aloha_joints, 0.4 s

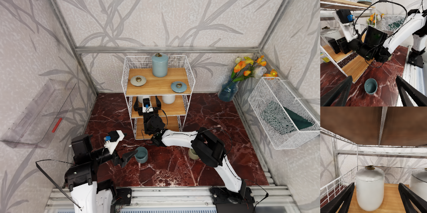R joints 58 130 91 64 48 -20, 417 130 304, 95 13 28, 13 -99 3, 94. L joints 17 30 44 -56 66 41, 162 194 284, 56 -78 -28, -82 -58 0, 94. Camera -118 66 880, 63 -1 -77, -1 -100 1
[0.304, 0.525, 0.763, -0.975, 1.160, 0.709, 0.99, 1.009, 2.274, 1.589, 1.113, 0.830, -0.353, 0.99]

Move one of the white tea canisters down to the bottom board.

[0.304, 0.525, 0.763, -0.975, 1.160, 0.709, 1.00, 1.027, 2.256, 1.583, 1.127, 0.829, -0.352, 1.00]
